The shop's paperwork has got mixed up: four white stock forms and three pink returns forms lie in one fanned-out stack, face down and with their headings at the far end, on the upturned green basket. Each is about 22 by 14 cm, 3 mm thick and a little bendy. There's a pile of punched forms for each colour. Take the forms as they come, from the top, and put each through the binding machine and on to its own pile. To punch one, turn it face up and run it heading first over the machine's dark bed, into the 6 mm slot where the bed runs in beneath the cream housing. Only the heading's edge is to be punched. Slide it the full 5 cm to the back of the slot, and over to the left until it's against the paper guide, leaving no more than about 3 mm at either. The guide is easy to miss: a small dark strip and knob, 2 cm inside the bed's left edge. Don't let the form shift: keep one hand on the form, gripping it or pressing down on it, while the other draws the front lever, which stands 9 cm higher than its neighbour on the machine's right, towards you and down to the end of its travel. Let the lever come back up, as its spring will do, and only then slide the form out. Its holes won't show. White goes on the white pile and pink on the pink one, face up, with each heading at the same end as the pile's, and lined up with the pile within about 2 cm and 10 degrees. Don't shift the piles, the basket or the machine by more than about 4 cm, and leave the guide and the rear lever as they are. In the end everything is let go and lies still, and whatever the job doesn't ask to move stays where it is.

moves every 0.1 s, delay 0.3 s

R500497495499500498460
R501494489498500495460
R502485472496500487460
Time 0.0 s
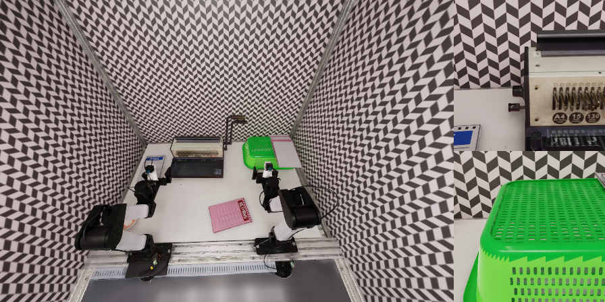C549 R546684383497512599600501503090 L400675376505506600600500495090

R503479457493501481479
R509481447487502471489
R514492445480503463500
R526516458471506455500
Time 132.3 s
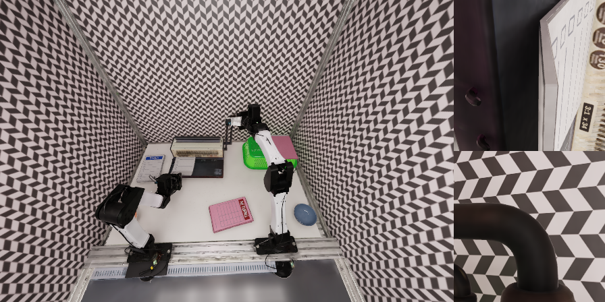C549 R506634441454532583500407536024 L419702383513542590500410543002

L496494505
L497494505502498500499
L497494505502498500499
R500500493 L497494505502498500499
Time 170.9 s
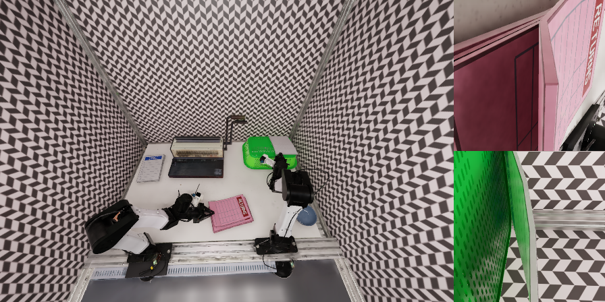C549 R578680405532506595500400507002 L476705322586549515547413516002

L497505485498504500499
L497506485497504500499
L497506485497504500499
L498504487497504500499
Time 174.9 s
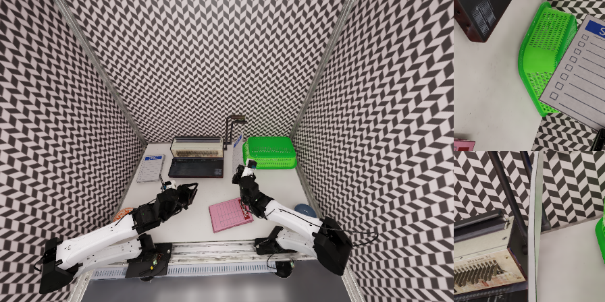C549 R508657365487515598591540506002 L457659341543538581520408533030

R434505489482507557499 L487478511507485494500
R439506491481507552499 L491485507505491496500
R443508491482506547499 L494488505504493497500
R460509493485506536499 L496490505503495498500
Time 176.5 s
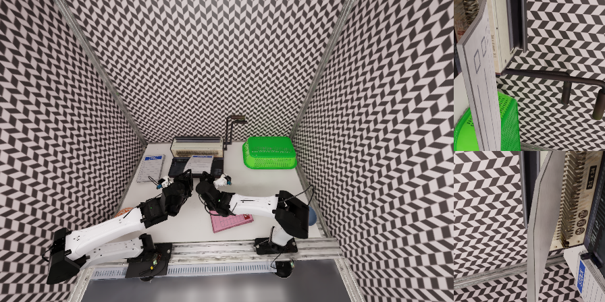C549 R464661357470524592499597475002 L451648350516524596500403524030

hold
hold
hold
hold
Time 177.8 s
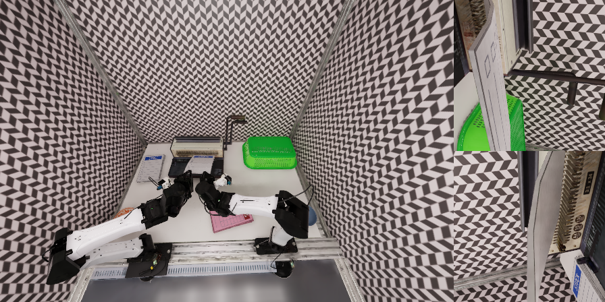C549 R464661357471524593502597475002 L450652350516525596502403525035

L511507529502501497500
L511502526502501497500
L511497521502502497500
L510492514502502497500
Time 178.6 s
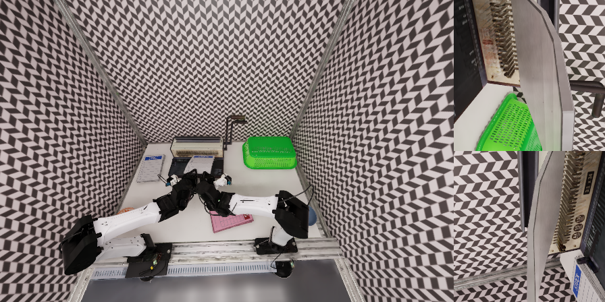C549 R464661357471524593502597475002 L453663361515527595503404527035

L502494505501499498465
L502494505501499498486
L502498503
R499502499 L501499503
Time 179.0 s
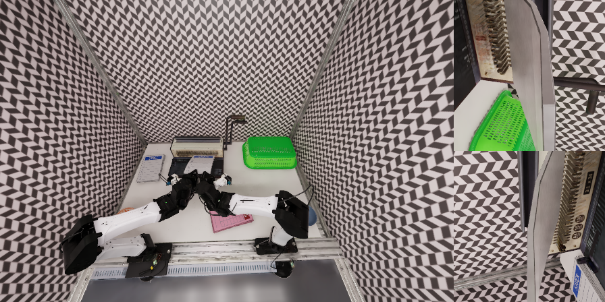C549 R464661357472524593501597475002 L454661361516525595501403525002

R498502498 L501499502
R498502497
R497502497
R497502497500498499529
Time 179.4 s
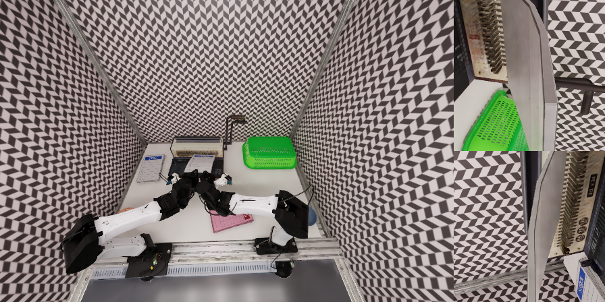C549 R465661358472524593500597475002 L454661362516525595501403525002

R497502497500498499529
R498502498500499500520
R502502502 L498500499
R504502504 L498500499
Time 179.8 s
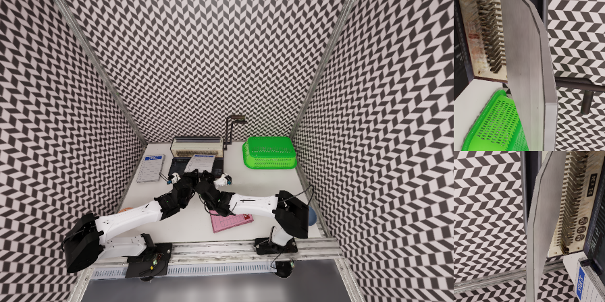C549 R464661357471524593501597476020 L455661362516525595501403525002

R504502504 L498500499
R504502503 L498500499
R505502501 L493503498497500500499
R507502500 L488506497494500500499
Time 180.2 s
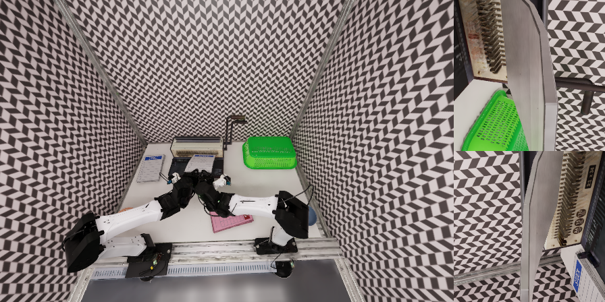C549 R463660356470524592501597476030 L455661362516525595501403525003

R518501497500500498500 L474516496490500500499
R529498495500500497500 L465526496487501500499
R548488501504497489500 L457542497487502500499
R561480508507494482500 L455557497487504501499
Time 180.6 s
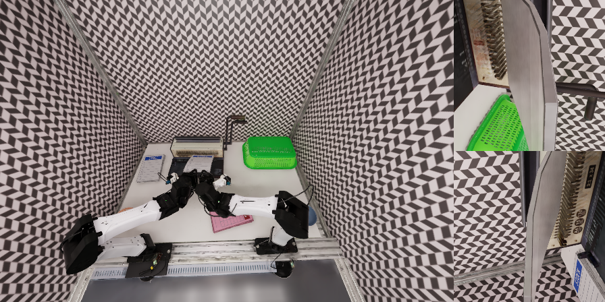C549 R464662356470524592502597475030 L451661363514528595500404529003

R572476520511489468525 L462563498490506501499
R574477527513485457525 L470556501495507500499
R569480531515480447513 L484541505501508498499
R563485531514476441500 L491533509505508497499
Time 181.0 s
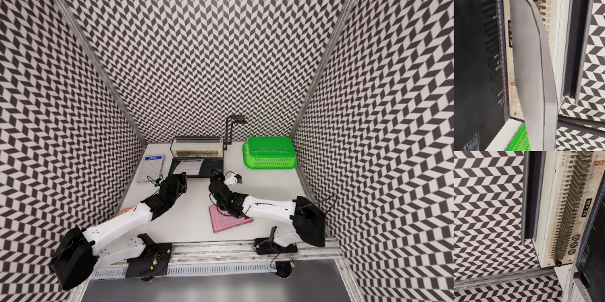C549 R483657359472522593514597481042 L431676363509541591499409542003

R543489532515473436500 L498525510507508497499
R526486533516470434500 L500517509508507498499
R500476537519467433500 L503506508509506498499
R484471541522466432500 L504499507508505498499
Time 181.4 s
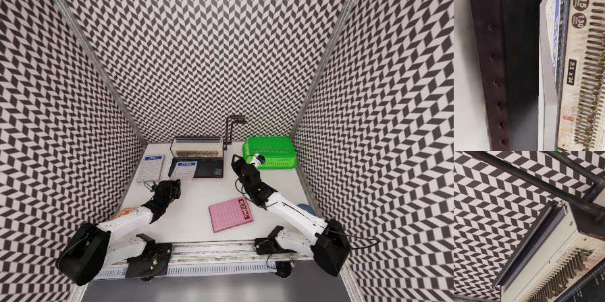C549 R509649372476522594554584494054 L424691364510545589500411546003

R477470544525466431500 L505495504507504498499
R478471546526468430500 L505496501505503499499
R482471547528470431500 L504499499503503499499
R485472549529471431500 L504503497501503500499
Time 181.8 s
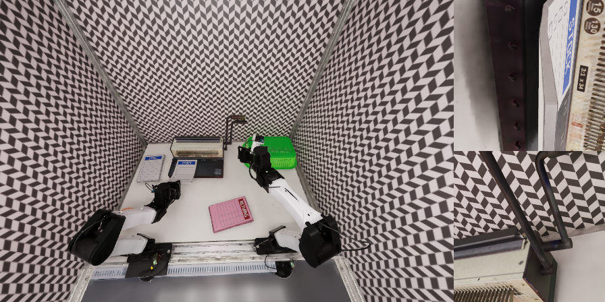C549 R514643387468527591592533523054 L422696366513542590500409542003

R487477551530471431500 L503504496
R489483554530471430500 L503505496
R492489552528472435500 L503504497
R493494548526473439500 L502502498
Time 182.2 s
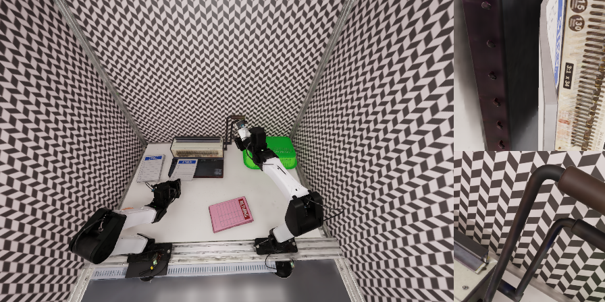C549 R509634405461528588580463547054 L423694367514538591499408539003

R494498534520478452500
R495500522515483464500
R495502507508488478500
R497500501504492488500
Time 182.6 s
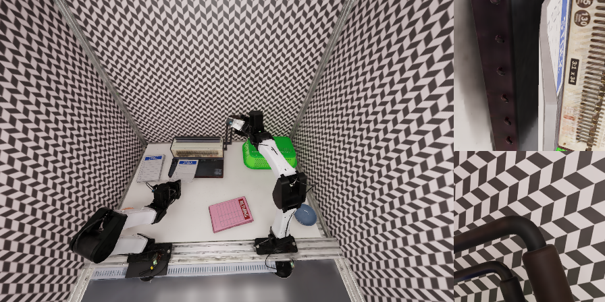C549 R507629427457529585521411541054 L423695366515538591500408539003

R499499499502496494500
R499498499501497498500
hold
hold
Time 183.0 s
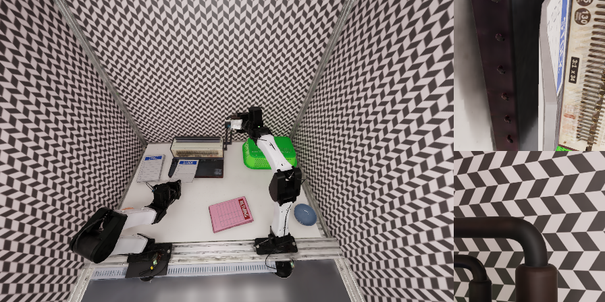C549 R506630429455532583501407536054 L423695366516538591500408539003

hold
hold
hold
R500502501
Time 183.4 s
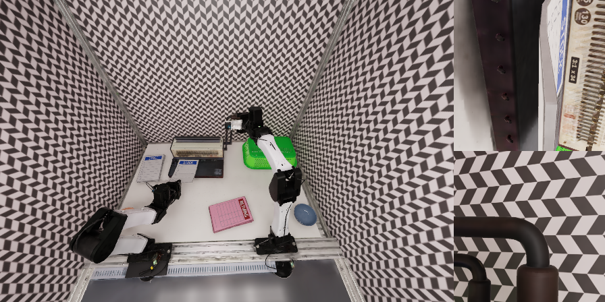C549 R506629428454532583499406535054 L423695366516538591500408539003

R500502501
hold
hold
hold
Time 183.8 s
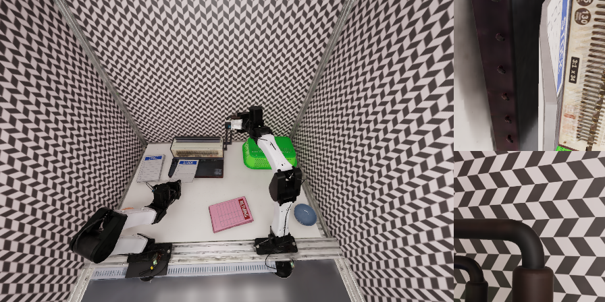C549 R506629429453532583499406535054 L423695366516538591500408539003

hold
R500500502 L498501501
R500501504 L497501502
R500504511 L493503505500499500499
R500507517 L489504508500498501499
R501510522 L486506512500497501499
R501512525 L485507514500496502499
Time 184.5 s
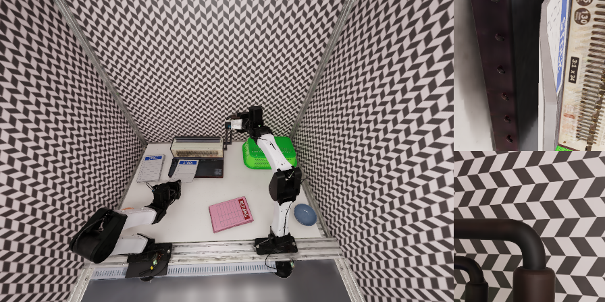C549 R506629430453532583499406535054 L423695366516538591500408539003

R500511521 L488504519501497501499
R499508517 L490500523502498501499
R499506508 L494496528
R499502504 L495496530502498500499
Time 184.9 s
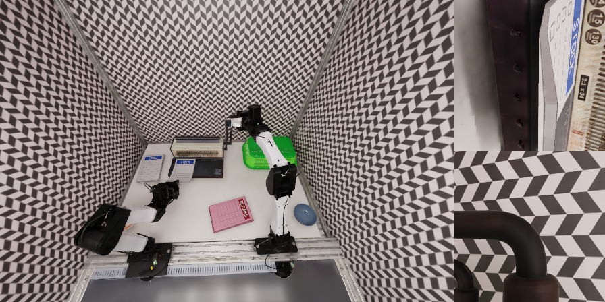C549 R506632438454531583500406535054 L419699368512542590500409542003

L496498529
L496500527
R499502500 L495502523
R499503500 L495503521500498501499
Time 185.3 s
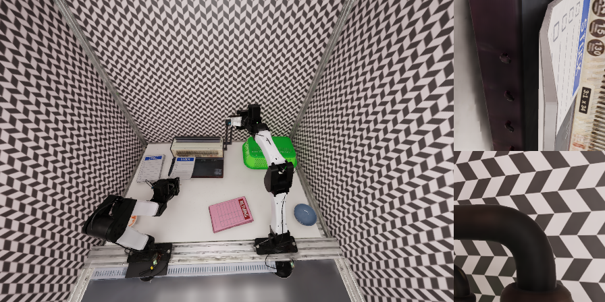C549 R506634440454532583500406535054 L418700374513541590500409542003

R499503500499500500467 L495502519
R499503500499500500467 L496502518
R499502500499500500482 L495503514499498500499
L495503511
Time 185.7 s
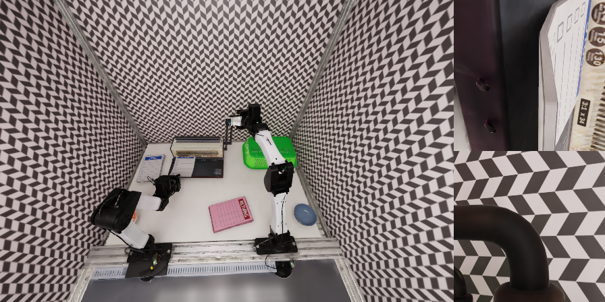C549 R506633440454532583500406535040 L418701381513541590500409542003

L495502509
L495504506
L496505505
L496504506
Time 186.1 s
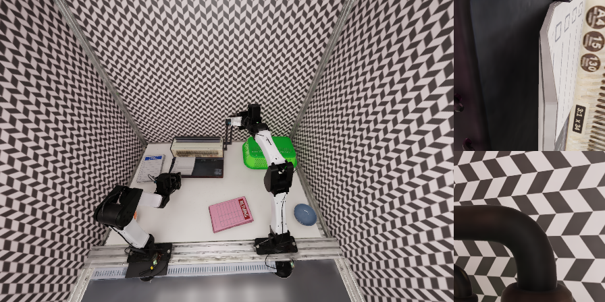C549 R506634440453532582500407537024 L418700383513541590500409541003

L495504506
L495502506
L496497506
L496494506503498500499
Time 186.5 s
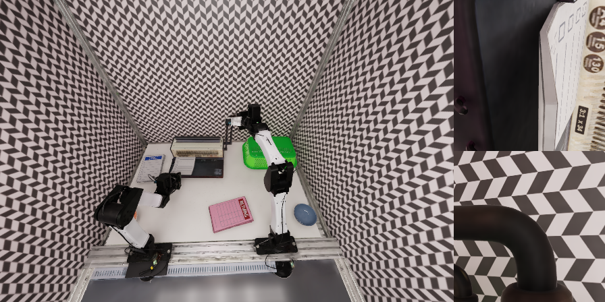C549 R506634440453532582500407537024 L418702383513542590500410543003

L496493506503498500499
L496493506503498500499
R501500493 L496493506503498500499
R501500486498500499500 L496493506503498500499
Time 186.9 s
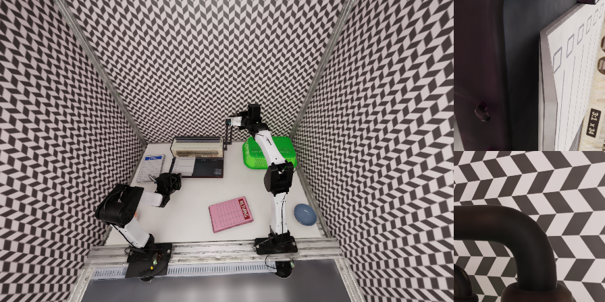C549 R506634440453532582500407537024 L418703383513545589500411545003

R501504463495500499500 L496493506503498500499
R502508440490501499500 L496493506503498500499
R502517413484501499500 L496493506503498500499
R501527400480501499500 L496493506503498500499
R501543399479501499500 L496493506503498500499
R500555401479501499500 L496493506503498500499
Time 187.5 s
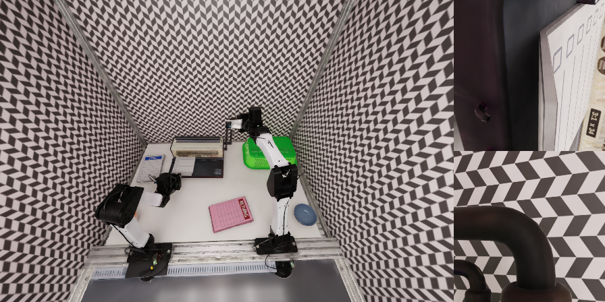C549 R506634428453534581501408538024 L418703383513545589500411545003

R500569408482501499511 L496493506503498500499
R500580414484502499511 L496493506503498500499
R500590426488502499506 L496493506503498500499
R500594437492502499500 L496493506503498500499
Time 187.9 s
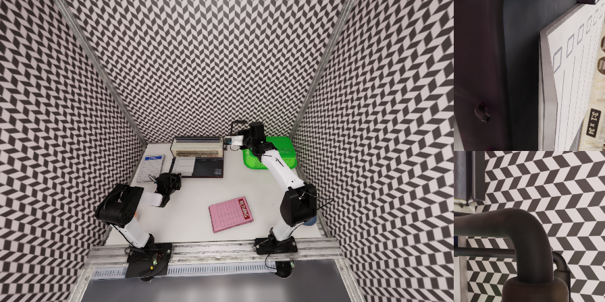C549 R506642402453542578500412548026 L418703383513545589500411545003

R500597451494502499500 L496493506503498500499
R501596461495502498500 L496493506503498500499
R503588472497503498500 L496493506503498500499
R504579478499503499500 L496493506503498500499
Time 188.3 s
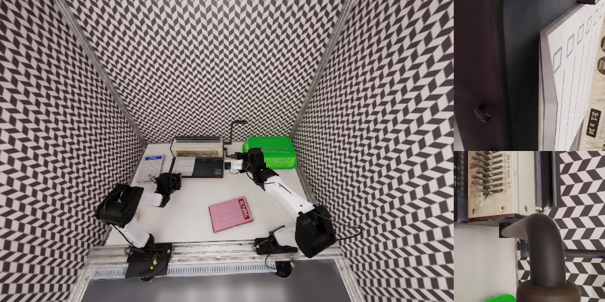C549 R504665379451542577500412548035 L418703383513545589500411545003

R505570484500503499500 L496493506503498500499
R505562486499503499500 L496493506503498500499
R505551489499503499500 L496493506503498500499
R506544490499503499500 L496493506503498500499
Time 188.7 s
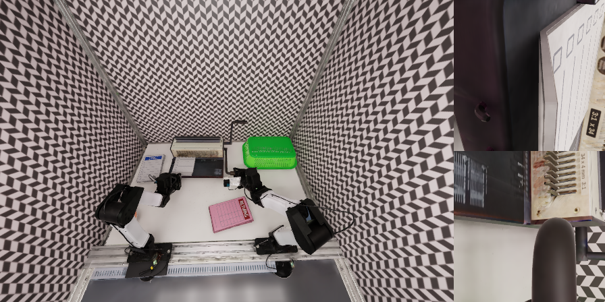C549 R503687373451540578499411545035 L418703383513545589500411545003

R506540489497502499500 L496493506503498500499
R506535490497501499500 L496493506503498500499
R506528490497501499500 L496493506503498500499
R506524490496501499500 L496493506503498500499
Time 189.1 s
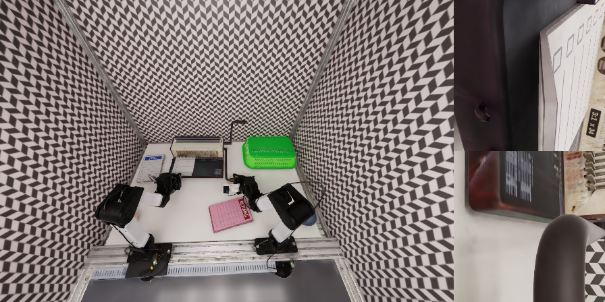C549 R503698373453537580500410543035 L418703383513545589500411545003

R505525489493501498500 L496493506503498500499
R505527488490501497500 L496493506503498500499
R505528488489501496500 L496493506503498500499
R505529487488500496500 L496493506503498500499
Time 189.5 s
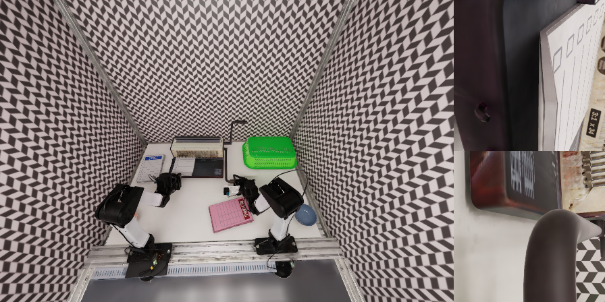C549 R504700373453531583502407536035 L418703383513545589500411545003

R505529487488500496500 L496493506503498500499
R505529487488500496500 L496493506503498500499
R505529487488500496500 L496493506503498500499
R505529487488500496500 L496493506503498500499
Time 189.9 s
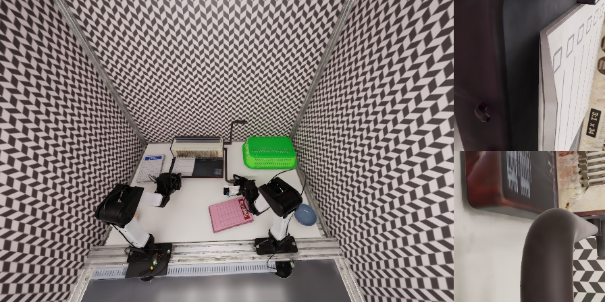C549 R504700374453530583503406535035 L418703383513545589500411545003

R505523487487500496511 L496493506503498500499
R505518486487500496511 L496493506503498500499
R505497487486500497506 L496493506503498500499
R505476489486500498500 L496493506503498500499
R505456494484500498500 L496493506503498500499
R506453495480500497500 L496493506503498500499
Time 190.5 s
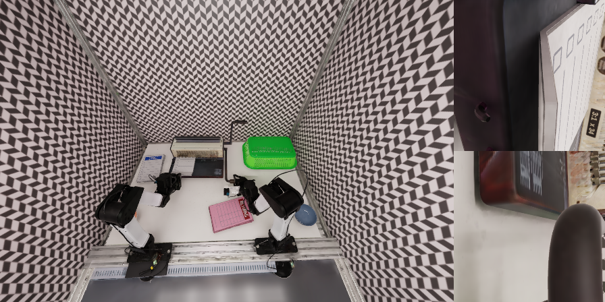C549 R504699373454534582501408538045 L418703383513545589500411545003

R511463499474499495500 L496493506503498500499
R516476499470498494500 L496493506503498500499
R529488500469497494500 L496493506503498500499
R542491501472497495500 L496493506503498500499
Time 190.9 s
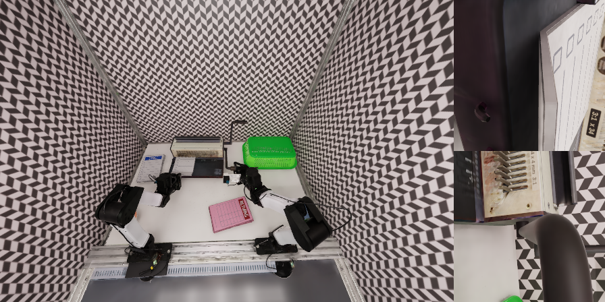C549 R504668380454528584505406534045 L418703383513545589500411545003

R557500495476497496500 L496493506503498500499
R564507491479496496500 L496493506503498500499
R569516482481494497540 L496493506503498500499
R570515477484493499540 L496493506503498500499
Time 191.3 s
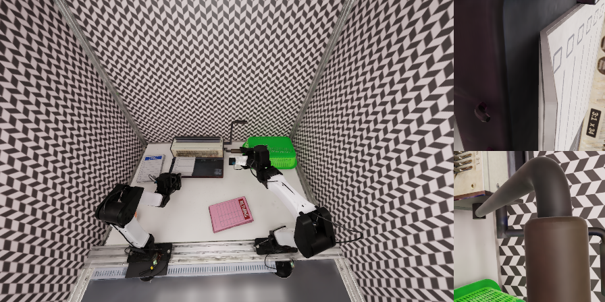C549 R517650388456539581504411546045 L418703383513545589500411545003

R560507475490491502526 L496493506503498500499
R550501475494490503506 L496493506503498500499
R528501477496489504500 L496493506503498500499
R514501480497490504500 L496493506503498500499
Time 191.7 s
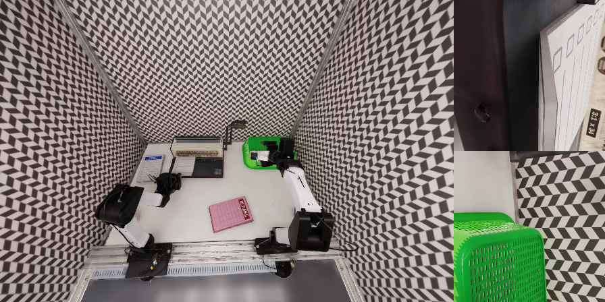C549 R543652388462551577503417556085 L418703383513545589500411545003

R497501484497491504500 L496493506503498500499
R491499487498493504500 L496493506503498500499
R490499489498495504500 L496493506503498500499
R492499490498497504500 L496493506503498500499
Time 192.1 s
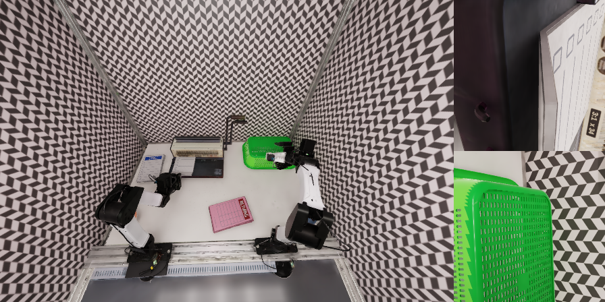C549 R558652384458553574500419559089 L418703383513545589500411545003

R493499491498497504500 L497493506503498500499
R494499492498498504500 L496493506503498500499
R495498493499499503500 L496493506503498500499
R496498495 L496493506503498500499
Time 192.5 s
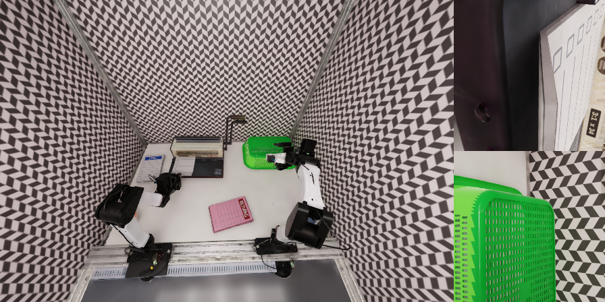C549 R557653384456553572499419559089 L418703383513545589500411545003

R498498496 L496493506503498500499
R498498497 L496493506503498500499
R499499498 L496493506503498500499
L496493506503498500499
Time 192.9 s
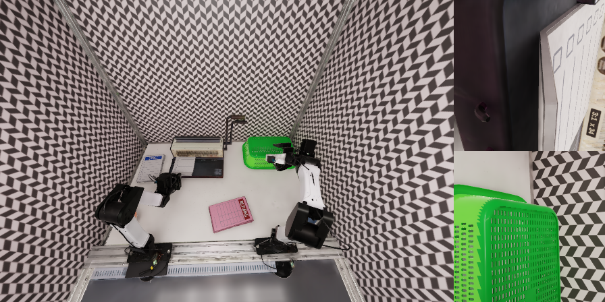C549 R556652383453553571500420560089 L418703383513545589500411545003

R500503499 L496493506503498500499
R500503499 L496493506503498500499
R500503499 L496493506503498500499
L496493506503498500499
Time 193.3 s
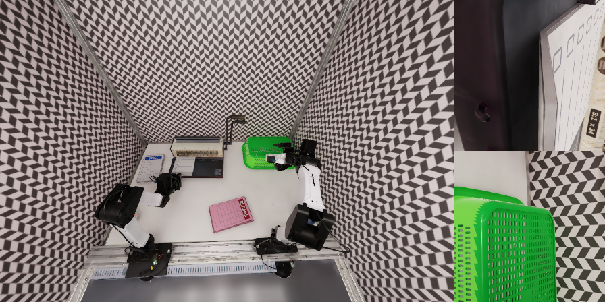C549 R555651382453552571500419559089 L418703383513545589500411545003

L496493506503498500499
L496493506503498500499
L496493506503498500499
L498493504503499500499
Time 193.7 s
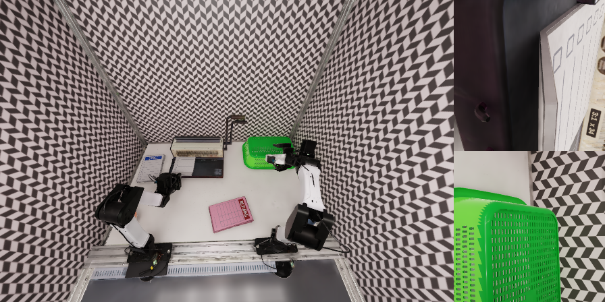C549 R555652382453553571501420560089 L418703383513545589500411545003

L499493503504499500499
L503493498504501500499
L508493494504502500499
L512492484505503499499
L517491474505504499499
L517491460503504499499
L517490452502503499499
L512479452
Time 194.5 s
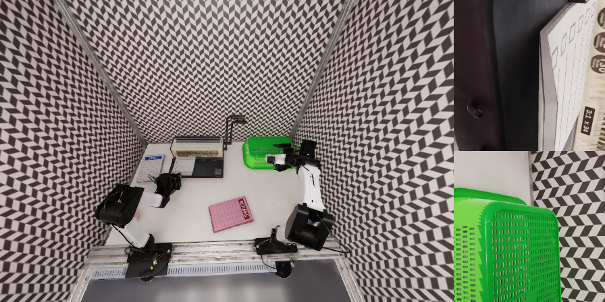C549 R555652382453553571501420560089 L419702381513541590500409542003

L507473454501499500499
L502457463
L498452468496497501499
L487450476492496502499
